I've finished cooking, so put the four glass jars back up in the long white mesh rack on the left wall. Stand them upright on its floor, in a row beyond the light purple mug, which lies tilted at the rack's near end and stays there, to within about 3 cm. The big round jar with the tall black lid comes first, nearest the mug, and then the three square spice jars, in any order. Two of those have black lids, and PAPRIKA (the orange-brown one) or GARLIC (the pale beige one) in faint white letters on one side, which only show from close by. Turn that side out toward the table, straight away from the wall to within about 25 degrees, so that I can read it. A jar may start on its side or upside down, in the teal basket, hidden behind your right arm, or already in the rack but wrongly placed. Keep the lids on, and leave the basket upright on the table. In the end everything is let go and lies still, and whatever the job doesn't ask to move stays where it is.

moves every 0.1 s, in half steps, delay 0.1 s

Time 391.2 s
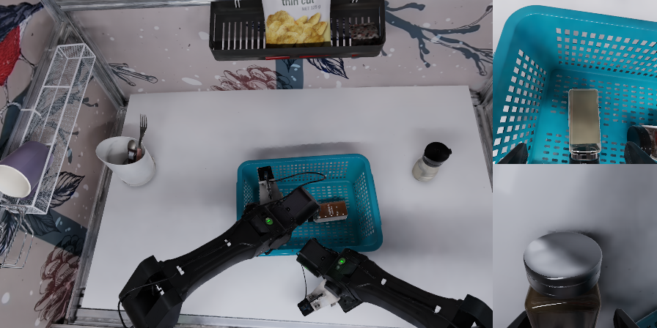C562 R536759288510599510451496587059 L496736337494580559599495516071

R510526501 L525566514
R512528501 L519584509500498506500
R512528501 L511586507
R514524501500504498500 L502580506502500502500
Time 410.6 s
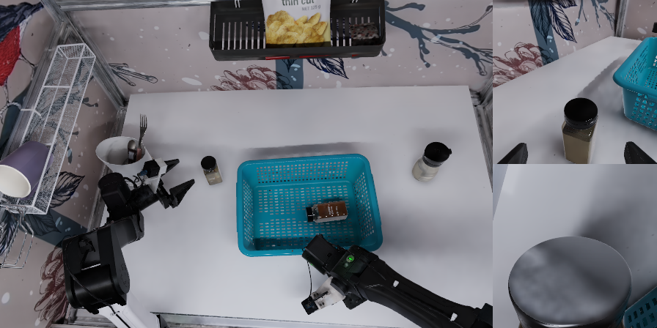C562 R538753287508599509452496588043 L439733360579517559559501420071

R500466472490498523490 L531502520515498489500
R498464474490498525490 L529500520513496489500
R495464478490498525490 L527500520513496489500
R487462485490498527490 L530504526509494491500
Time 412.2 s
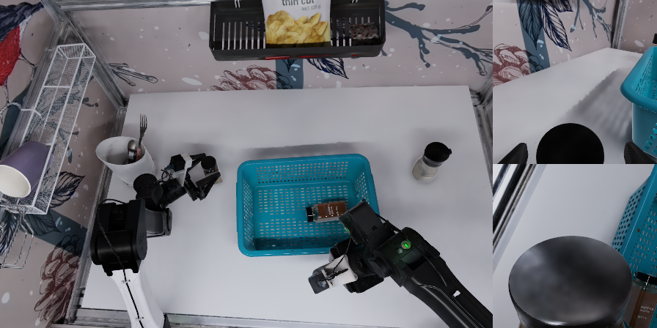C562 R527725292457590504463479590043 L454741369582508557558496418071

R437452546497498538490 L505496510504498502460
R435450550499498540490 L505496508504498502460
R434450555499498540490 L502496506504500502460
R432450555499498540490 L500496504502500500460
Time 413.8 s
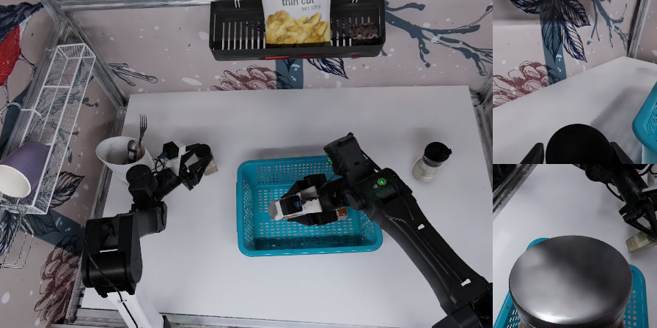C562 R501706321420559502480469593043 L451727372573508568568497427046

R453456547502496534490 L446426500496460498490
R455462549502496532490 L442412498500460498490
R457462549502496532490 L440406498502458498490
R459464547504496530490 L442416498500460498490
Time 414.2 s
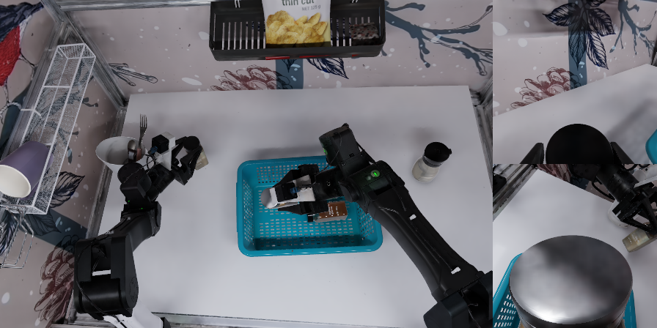C562 R496703328414551502484469594043 L444715373558510581581495442046

R457462549504496532490 L442412496502460498490
R457458549504494534490 L440406496502460500490
R459456549504494534490 L442404498504462500490
R459456549504494534490 L440388500508460499490
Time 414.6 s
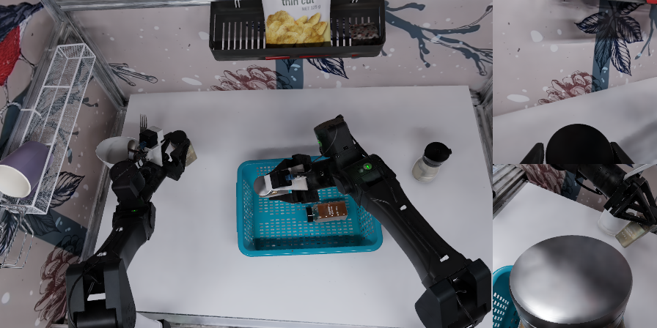C562 R492702333411545503487469594043 L438709373545514588589494456046

R461456549504494534490 L440380498510458499490
R461456545506494534490 L442384496510460499490
R463458545506494534490 L443382492512460501490
R465458544506494534490 L443380492512460501490
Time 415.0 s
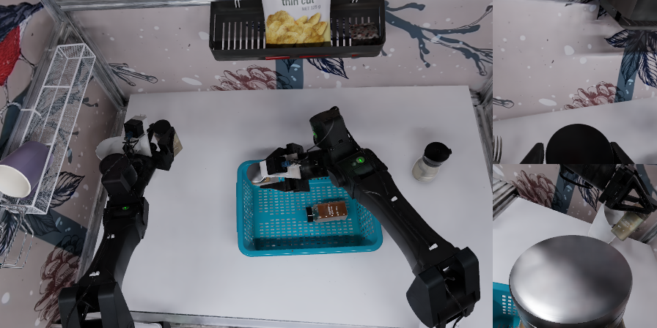C562 R487699340407535503491469595043 L430696375525515596597496475046

R467456544508494532490 L447384490512462501490
R469456542508494532490 L447376488512460499490
R471456540510494531490 L449372483512460499490
R474458538510492529490 L453376481514462499490
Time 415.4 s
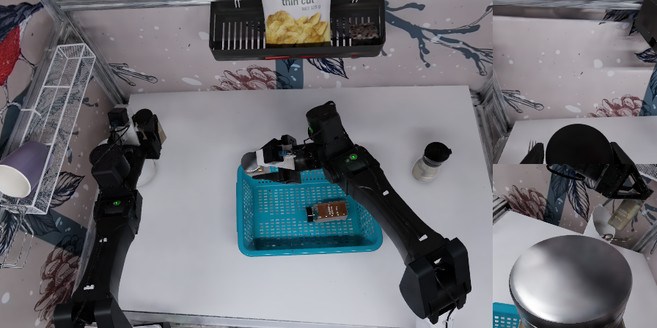C562 R483698345404528503495470595043 L423687376509516598600497492046

R476460538510492527490 L450372479514462501490
R476462536510494527490 L448374477514460501490
R480464531510494525490 L452378477514462501490
R484466527510494523490 L454378477514464499490
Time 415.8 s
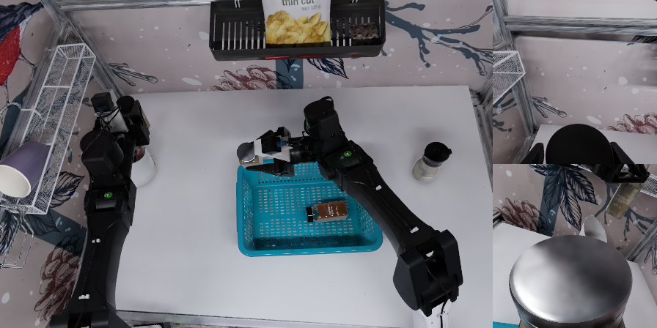C562 R480696350402519504498470596043 L415671377489514598599499512046

R486470523511494521490 L458392479512468499490
R487470521511494519490 L463406484512470499490
R489472519511494517490 L469426488510474499490
R493474515513494515490 L479452491506482498490
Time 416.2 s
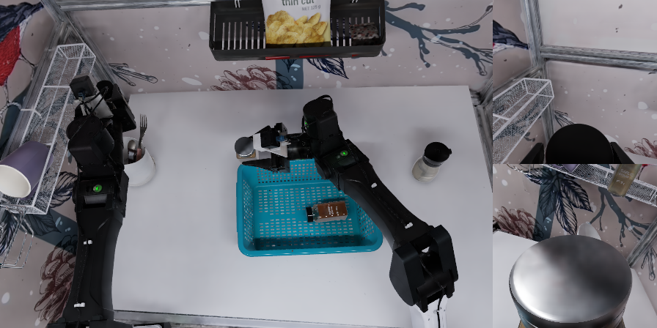C562 R478695352401514503499471596043 L410658376475510596597500526046

R495478512513494513490 L487454491508488497490
R495480510513494511490 L491448491512494497490
R497484510511496511490 L495440490516496499490
R497488512511496509490 L497436488518498499490
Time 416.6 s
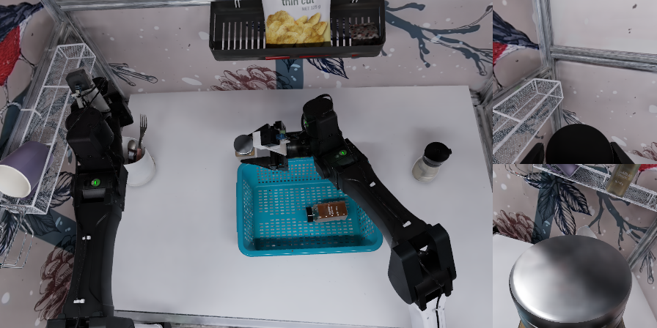C562 R478694353401512503500471596043 L409657376471512595596500530046

R497488510511496509490 L497436488518498499490
R497492510511496507490 L497436490518498499490
R497492512511496507490 L497438490518496499490
R497492512511496507490 L499442490518496499490
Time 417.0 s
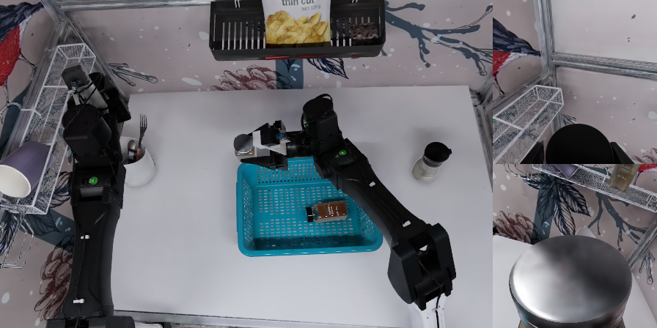C562 R478694353401512503500471596043 L409653377470509595595500530046

R497492512511496507490 L499448488516498499490
R497490510511496509490 L499452488516498499490
R499488508511496509490 L499454488514500499490
R499486508511496509490 L499454488514500499490
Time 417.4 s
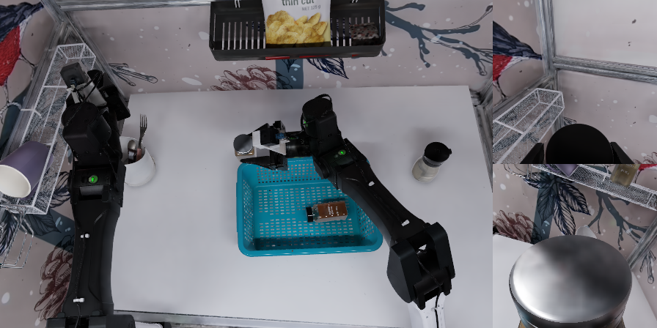C562 R478694353401512503500471596043 L409653377469509595595500531046

R499488508511496507490 L499454488514500499490
R499490508511496507490 L499454488514500499490
R498492506508498505490 L499460488514500499490
R498488504508498503490 L499468490512500499490
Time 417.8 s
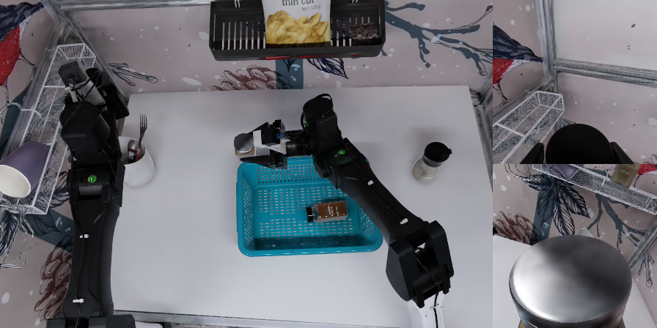C562 R478694354401510502499469595043 L409650376469507595595499531046

R498486500506498504490 L499476490510500499490
R500490500 L501478492508500499490
L501482492
L499486492
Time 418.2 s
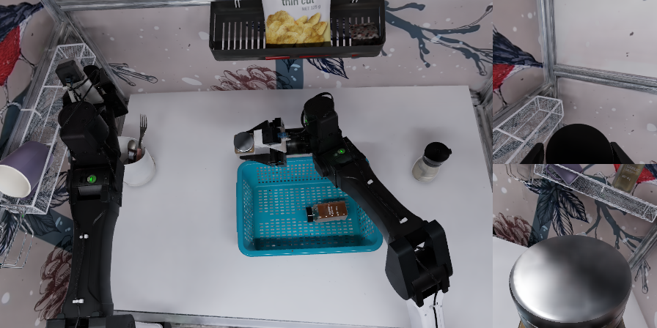C562 R477692354400508501499466594043 L409649376469505595595498531046

R500504500 L499488492
R500504500 L499490492
R500504500 L502494494
R500504500
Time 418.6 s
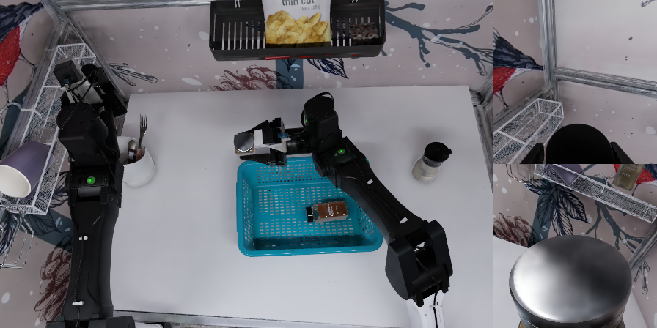C562 R478692354400508501499466594043 L409647375469503595595497531046

R500504500
R500504500 L498508504
R500504500 L498508504
R500504500 L500508502
R500504500 L500508504
L500506502
L500506502
L500506502
L487504517500504500490
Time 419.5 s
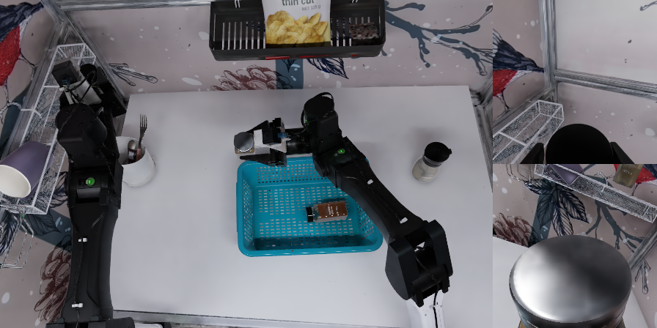C562 R478692354400508501499466594043 L409646375469502595595497531046

L476500532502508502490
L455500549502508502490
L440502562502506502490
L434508569500508502490
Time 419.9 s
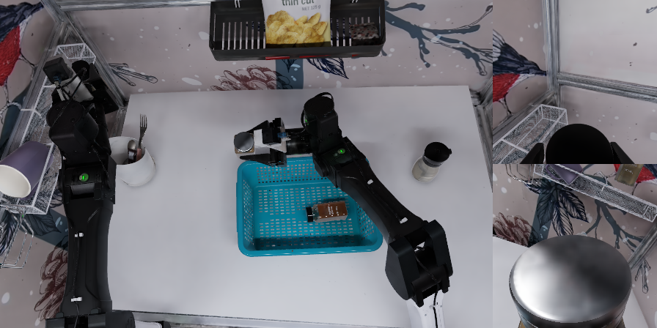C562 R478692354400508502499466594043 L402645379469501595595497531046

L461510549500508502490
L461510547500508502490
L457506547500506500490
L442504558
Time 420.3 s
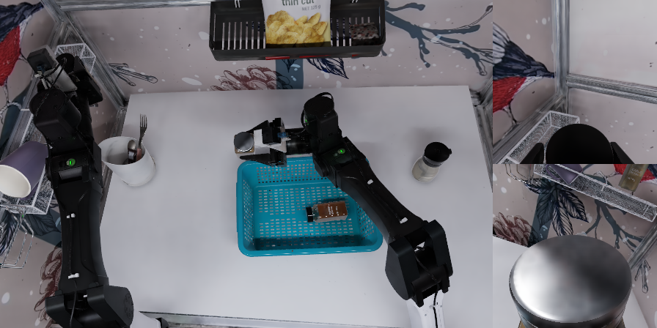C562 R478693354400508502499466594043 L394646386470501595595497530046

L451512545
L449522546494504498490
L449522550494504498490
L455514547496504498490
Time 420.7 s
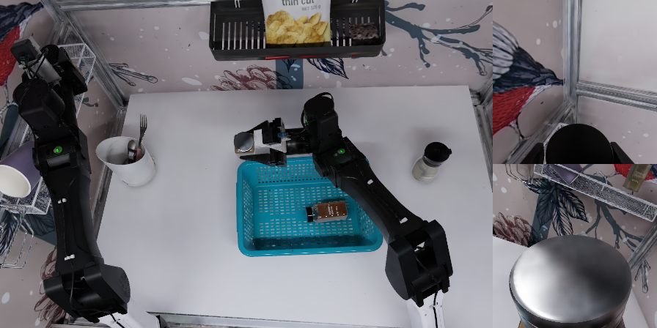C562 R478693354400508502499466594043 L384646392470500595595497530046

L447522544494502498490
L445530546490502497490
L451528545492502499490
L455530539492502499490
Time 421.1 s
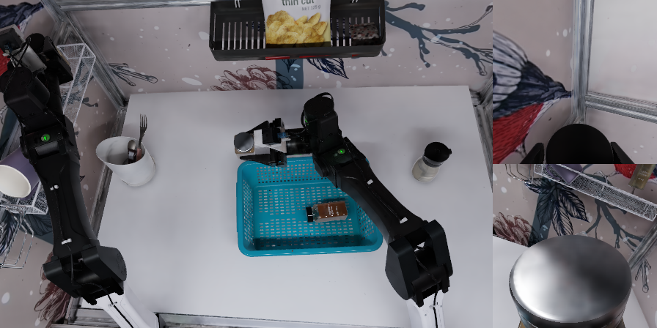C562 R478693354400508502499466594043 L375644398468497595595497532046

L470542534490500497490
L480544533492500497490
L491558541490500497490
L493570549488500495490
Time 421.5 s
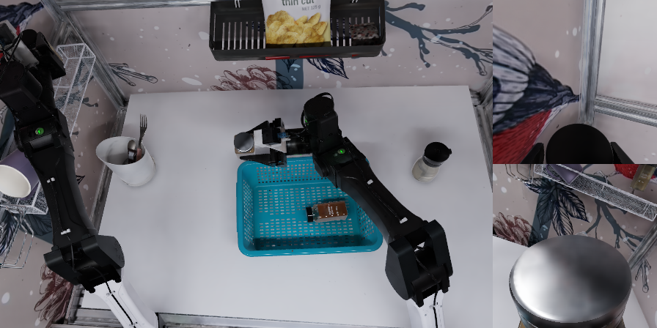C562 R478693354400508502499466594043 L372646401468498595595497532046

L496578554486500495490
L498584556484500495490
L502582556486500495490
L504576554488500495490
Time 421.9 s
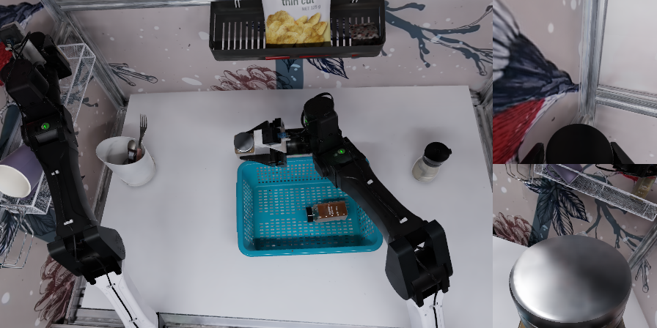C562 R478693354400508502499466594043 L371654407468503595595497532046

L503564548490500497490
L501554542494500498490
L500546532
L500540524
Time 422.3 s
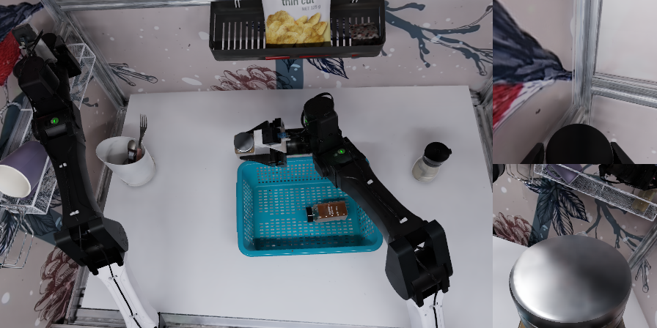C562 R478693354400508502499466594043 L371661413469506595595497532046

L499532520496500498490
L499532518
L499532516496500498516
L501530516496500498516
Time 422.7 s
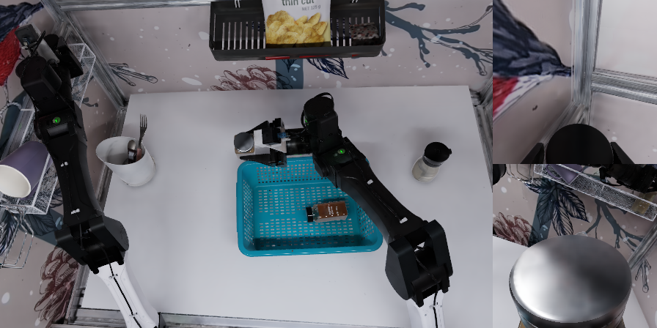C562 R478693354400508502499466594043 L371662414468506595595497532046

L501530516496500498515
L501540516492500497500
L499546516488500497500
L499550516488500497500
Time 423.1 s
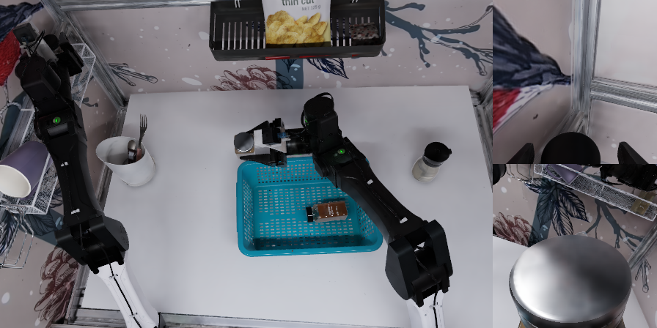C562 R478693354400508502499466594043 L372659414469502595595497532061

L499550516488500497500
L500548506484500495500
L502540496484500495500
L506508476486500495500
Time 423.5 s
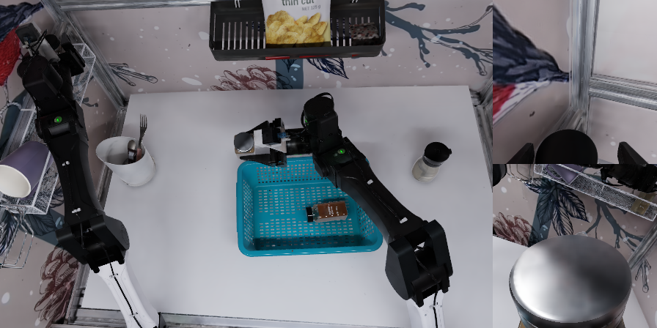C562 R478693354400508502499466594043 L372662415469505595595497531061

L511478455490498497500
L522436436500498500500
L533398422510496503500
L557392426514500505500
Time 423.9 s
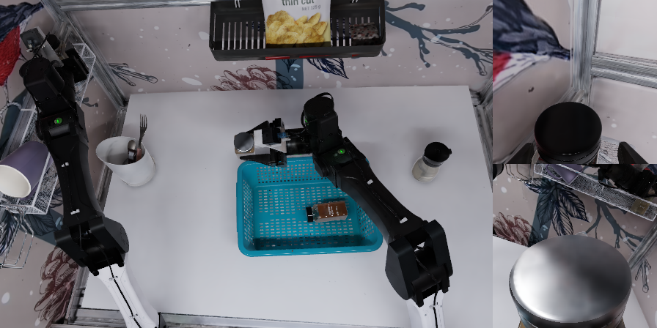C562 R478693354400508502499466594043 L373664411468513594594497533061

L578406437517504507500
L581434450512508505500
L581454458512516505500
L577458457513522507500
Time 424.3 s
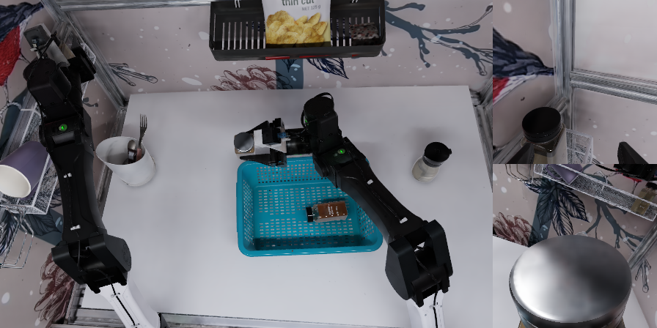C562 R478693354400508502499466594043 L387655404472509596596497528061

L577454453515526507500
L585442446519534509509
L594436442521540511509
L586440444521538511505
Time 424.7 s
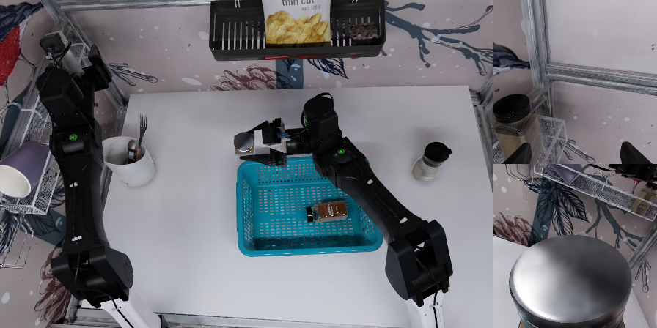C562 R478693354400508502499466594043 L397656399484507598599497516070

L586450442521540513500
L588464440521540513500
L582472444519538511500
L586474442519538513500
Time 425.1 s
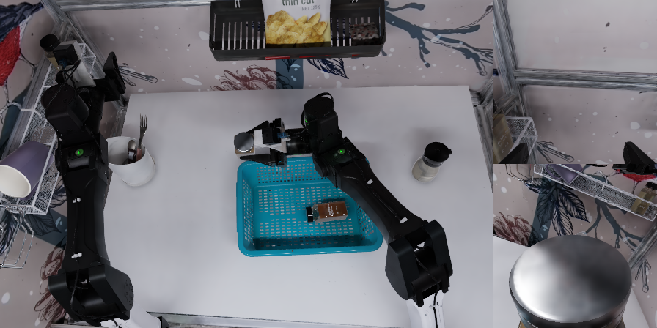C562 R478693354400508502499466594043 L407656393499503600600499501070

L588474438521540513500
L582478436521538513500
L582482434521538513500
L584484432523538512500
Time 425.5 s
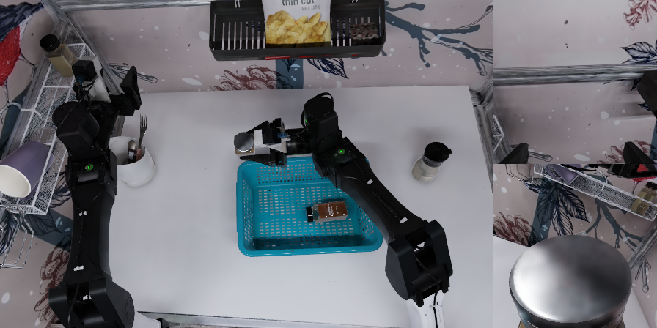C562 R478693354400508502499466594043 L420659386518499598598502482070

L580490434521536513500
L580494432521538513500
L579496430523538512500
L576498431521536513500
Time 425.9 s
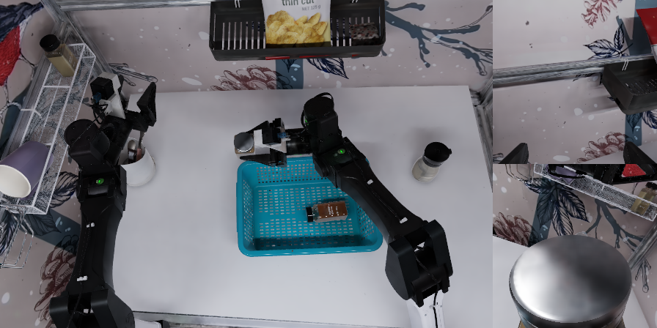C562 R478693354400508502499466594043 L429663380532496595595505468070

L577500427521538513500
L575502425523538514500
L569504425523536512500
L567512427519536513500
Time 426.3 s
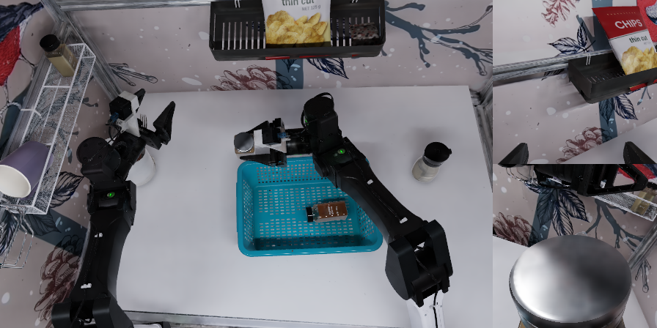C562 R478693354400508502499466594043 L441669371550492586587511451070

L565518429515534511500
L558516436513530509500
L560516432515534511500
L561514426519536511500
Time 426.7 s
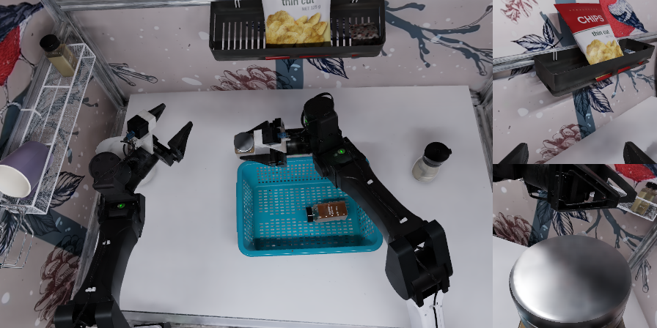C562 R478693354400508502499466594043 L449675364562492578578514439070

L555510428519534511500
L559508424521536511500
L555502424523536512500
L551502428521534511500
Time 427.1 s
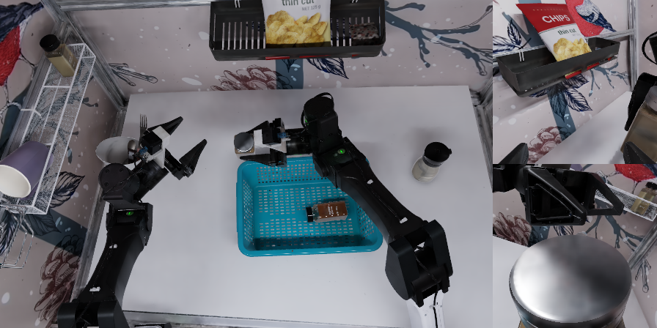C562 R478693354400508502499466594043 L457680357573492568568518429070

L544498433519532511500
L536496439517528509500
L530496444515526509500
L525498450513522507500
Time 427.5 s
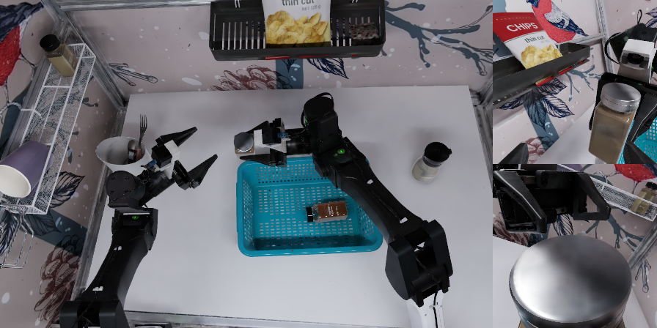C562 R478693354400508502499466594043 L463681350583491555555525420070

L521498454511518507500
L517500459510516505500
L517500461508514505500
L516500463506514506500
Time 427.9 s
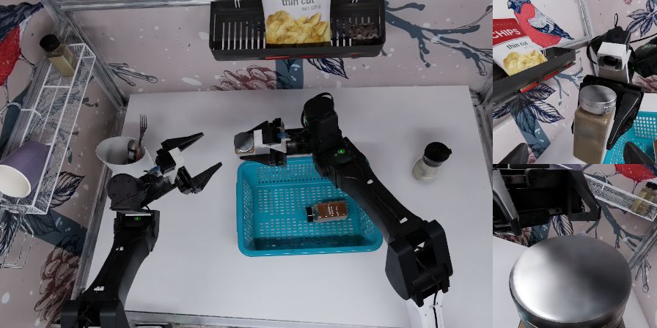C562 R478693354400508502499466594043 L466682347587491549549528418070

L516502465504514506500
L512500469504510504500
L508498473504508504500
L504498476504504502500
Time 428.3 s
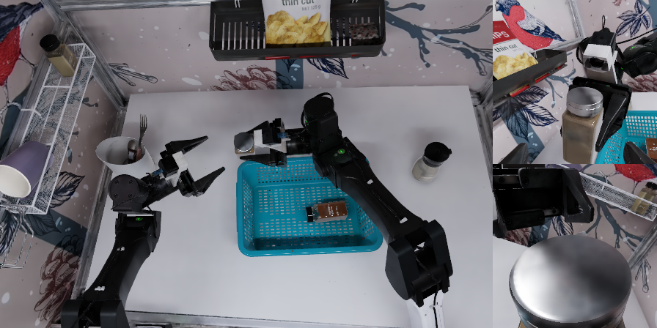C562 R478693354400508502499466594043 L468682345589491544545530416070

L503498478504504502500
L501498480
L501496480
L501496484
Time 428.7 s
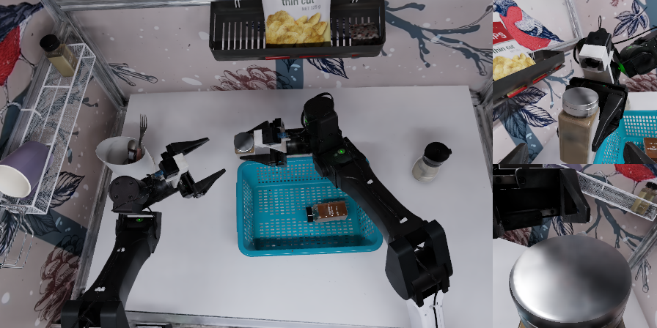C562 R478693354400508502499466594043 L468682343590491543544531415070

L499498490
hold
hold
hold
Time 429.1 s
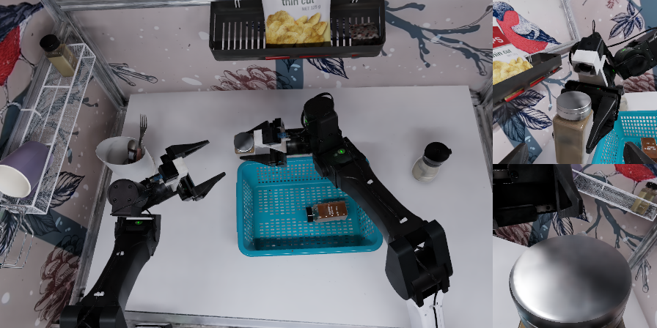C562 R478693354400508502499466594043 L468682342590491542543532415070

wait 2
L509504513498496500500
L520504527498492500500
L543500537496492500500
L557494548496494500500
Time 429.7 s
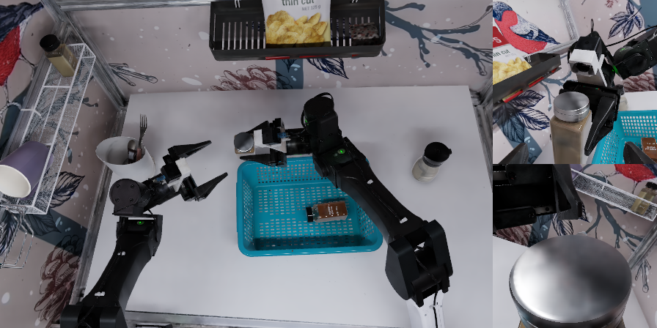C562 R478693354400508502499466594043 L470682342590491542542533416070

L541494545496494500500
L535496548496492500500
L535498544496492500500
L529496540498492500500
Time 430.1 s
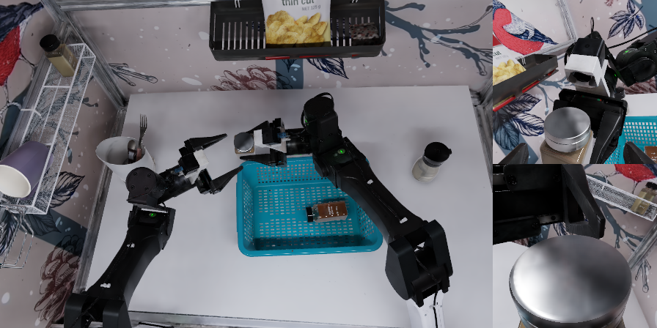C562 R478693354400508502499466594043 L478681346591492541542533415070

L530496534498494500500
L524496534498492500500
L520494533498494498500
L520496529498494498500
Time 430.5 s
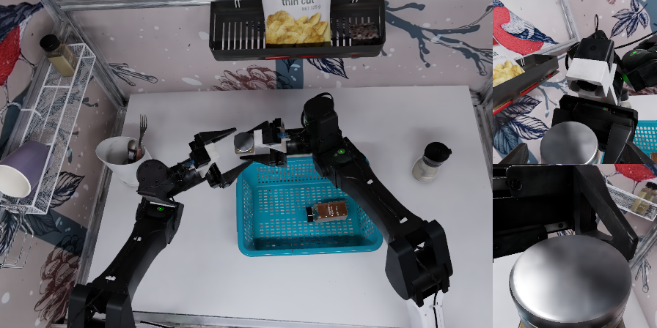C562 R478693354400508502499466594043 L483681348590492542542533415070

L516496527
L518494525
L515492521498498500500
L511494517
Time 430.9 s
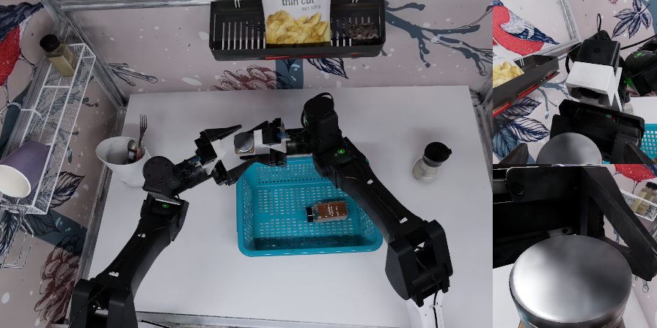C562 R478693354400508502499466594043 L486680350590492542542533415070

L507496518
L505498516
L505498516
L505498516
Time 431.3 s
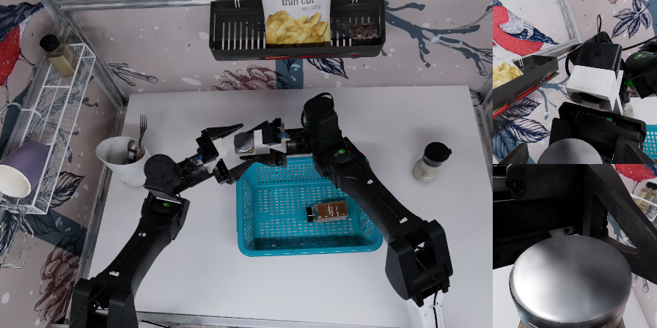C562 R478693354400508502499466594043 L486680350590492542542532415070

L505498516500498498460
L503498514500498498460
L501500508500498498460
L502502502498500498460
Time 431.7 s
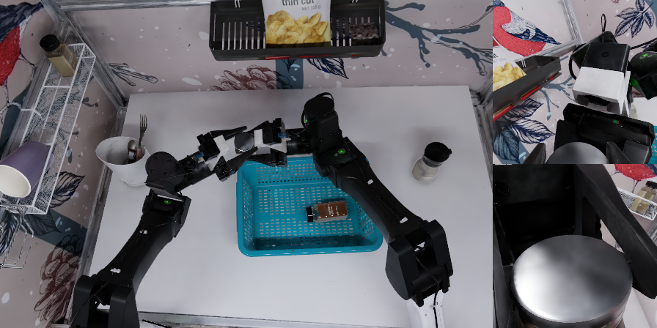C562 R478693354400508502499467594043 L487680352590492543543533416043

L500502502498500498460
L500500502498500498460
L498500498
L496500496498502498490
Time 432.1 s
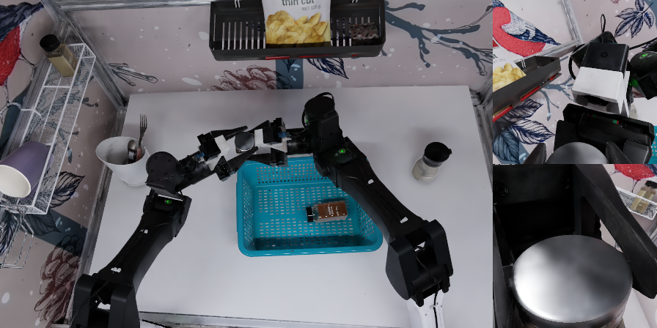C562 R478693354400508502499467594043 L487680352590492543543533416043

L492502497
L490502497498500498490
L492502495
L494502494
L494502494
L492502495
L494502494
L494504494
L494502494
L496502496
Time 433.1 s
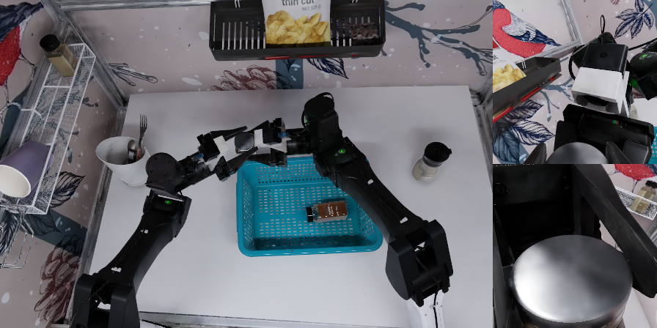C562 R478693354400508502499467594043 L487680351590491543543534416042

L496504496
L498504496
L498502496
hold
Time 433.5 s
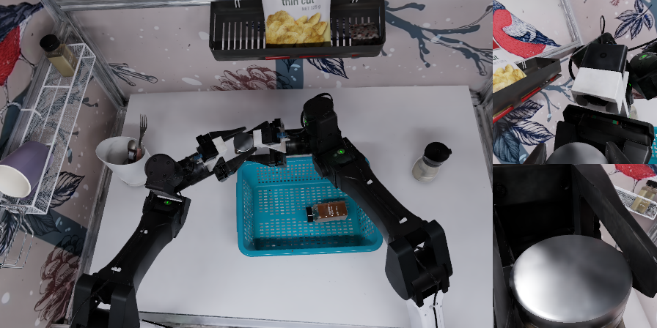C562 R477693354400508502499467595043 L486680351590490542543534416042

hold
hold
R502498502502500500531
R502498502502500500531
R504498502502500500527
